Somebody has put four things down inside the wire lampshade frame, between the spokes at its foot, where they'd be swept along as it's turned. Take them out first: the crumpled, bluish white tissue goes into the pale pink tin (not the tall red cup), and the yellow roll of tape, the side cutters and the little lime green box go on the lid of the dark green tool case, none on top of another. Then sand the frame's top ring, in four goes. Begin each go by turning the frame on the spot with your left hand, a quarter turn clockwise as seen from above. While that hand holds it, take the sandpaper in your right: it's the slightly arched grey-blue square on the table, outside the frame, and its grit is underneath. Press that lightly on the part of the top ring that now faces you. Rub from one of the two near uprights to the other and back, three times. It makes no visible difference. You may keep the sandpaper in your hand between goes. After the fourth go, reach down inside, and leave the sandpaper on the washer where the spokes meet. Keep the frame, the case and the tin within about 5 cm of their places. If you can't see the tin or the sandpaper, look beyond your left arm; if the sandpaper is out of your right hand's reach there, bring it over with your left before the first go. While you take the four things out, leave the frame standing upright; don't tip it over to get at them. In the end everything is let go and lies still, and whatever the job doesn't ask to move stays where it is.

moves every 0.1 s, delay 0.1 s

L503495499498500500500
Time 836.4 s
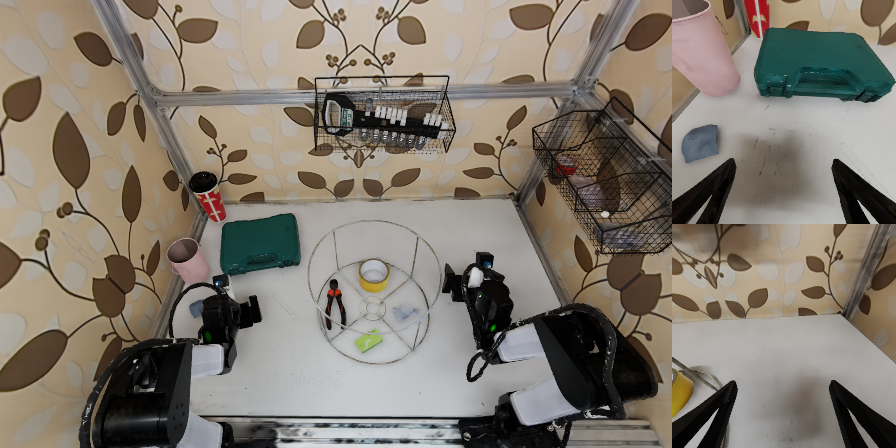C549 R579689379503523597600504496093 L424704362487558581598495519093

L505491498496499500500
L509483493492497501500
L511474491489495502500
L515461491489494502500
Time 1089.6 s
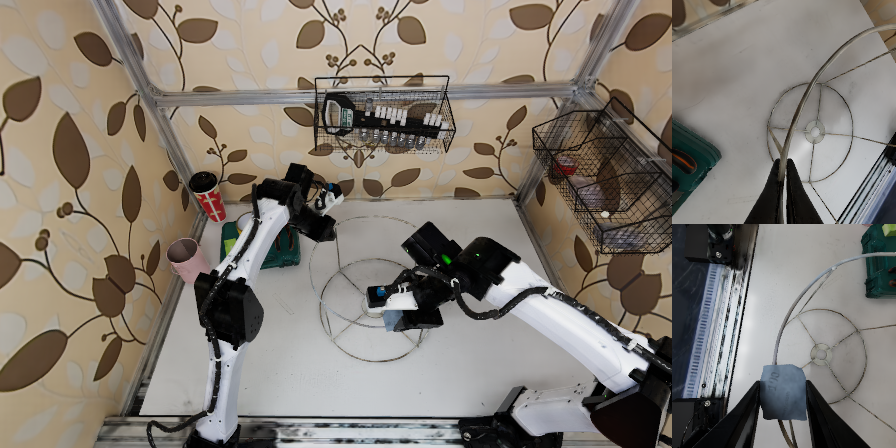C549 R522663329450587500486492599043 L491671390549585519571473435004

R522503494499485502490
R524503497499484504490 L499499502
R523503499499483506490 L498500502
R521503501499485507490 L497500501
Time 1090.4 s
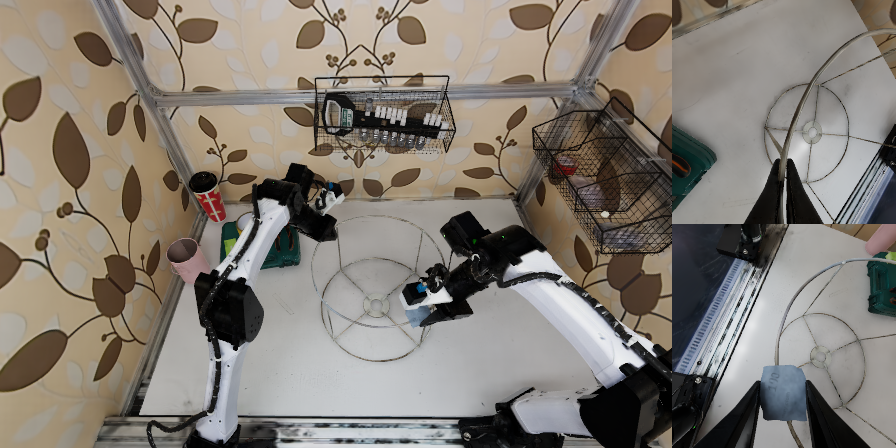C549 R535663331441580488468490594043 L492670390551584518571471436004

R504503507500494504490 L496501502
R505503509501496503490 L496501501
R505503510501496503490 L497501501
R505502510502497501490 L497501501
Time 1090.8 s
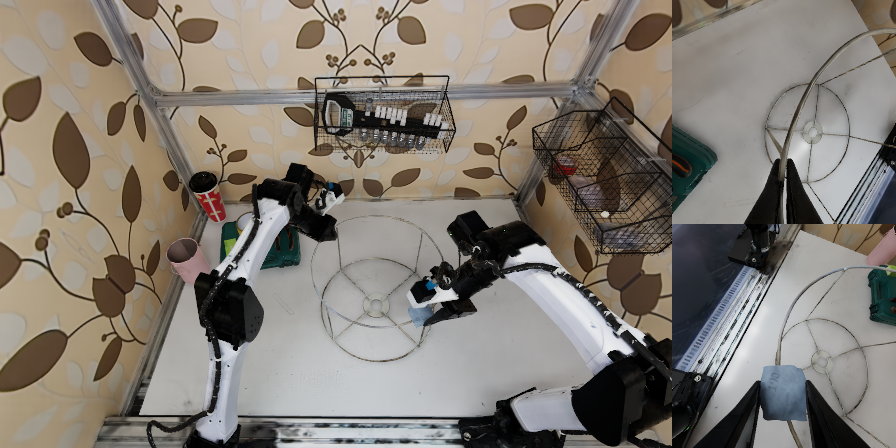C549 R536664331437575483464491593043 L492670390551584518571471435004

R503502510502499500490 L497500501
R502502510503500498490 L498500501
R502502510502501498490 L498500501
R501502510503501498490
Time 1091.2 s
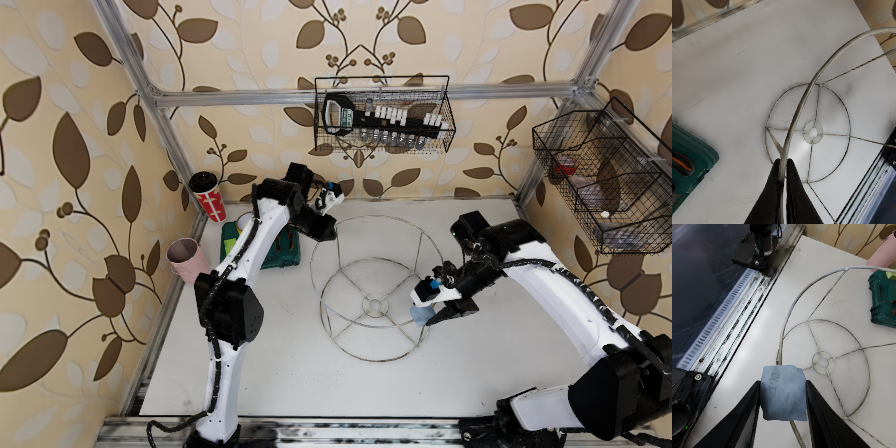C549 R537664331436574481462491592043 L491670390550584519571472435004

R501502510503500498490
R501502510503500498490
R501502510503501498490
R501502509504501498490
R501501509504501499490
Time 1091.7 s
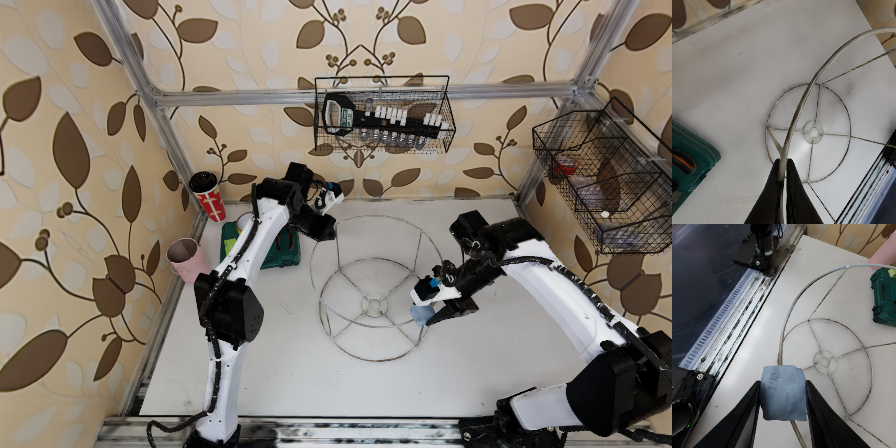C549 R537664332436574480462492592043 L491670390550585519571473435004

R501501509504501499490
R501501509504501499490
R501501509504501499490
R501492509504501499490
R501483509504501499490
R503480511507499504490 L501501500500500500540
R502479510509497510490 L502501499499499499540
